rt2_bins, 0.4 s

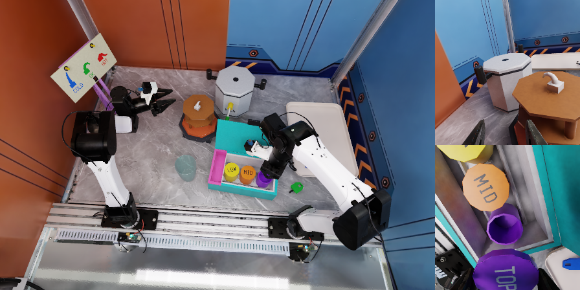R 179 -195 147, 2 2 -100, 89 -46 1, 58. L 443 195 186, 41 -91 2, -90 -41 -17, 40. Camera -141 -9 913, 46 1 -89, 6 -100 2

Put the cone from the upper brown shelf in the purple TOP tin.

0 119 111 132 128 127 129 105 128 128 128 128 128 128 145
